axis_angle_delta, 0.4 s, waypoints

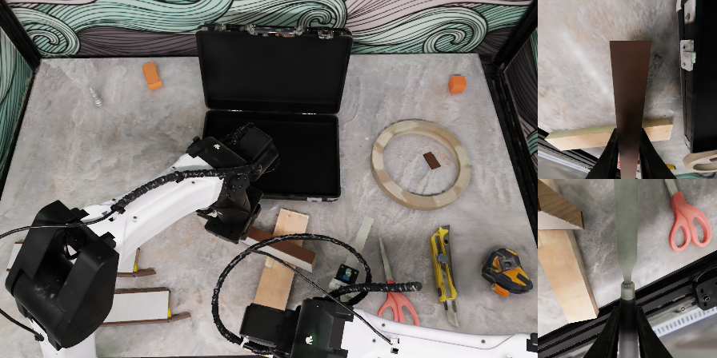R 88 -82 81, 17 -14 -98, -42 -91 6, 20. L 281 56 65, -3 -11 -99, 90 -44 2, 22. Camera -1 7 840, 45 0 -89, 0 -100 0

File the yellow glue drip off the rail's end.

right position: 3.1 -3.9 1.3; rotation: 0.27 -0.24 0.93 2.4; gripper: 0.0
left position: -0.1 0.7 5.4; rotation: 0.97 0.11 -0.21 2.2; gripper: 0.0
